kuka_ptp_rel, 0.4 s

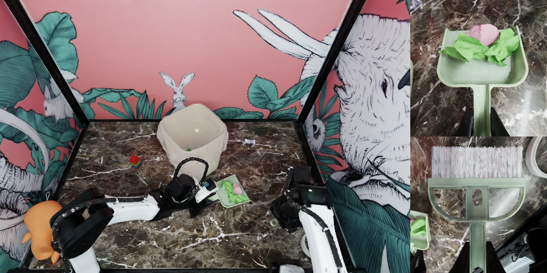R joints -6 59 53 -77 -5 54, 164 -307 144, 13 7 -99, -86 -49 -15, 17. L joints -50 104 52 12 13 12, 265 -76 65, 29 -72 -63, -92 -38 2, 18. Camera -104 -57 912, 63 -1 -78, -1 -100 0

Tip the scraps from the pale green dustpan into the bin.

R: PTP_REL {A1 32.01, A2 -3.09, A3 -9.68, A4 2.85, A5 14.79, A6 30.63}
R: GRIP(3.7)
L: PTP_REL {A1 -1.19, A2 -4.30, A3 2.86, A4 -6.23, A5 -0.02, A6 -0.37}
L: GRIP(5.1)
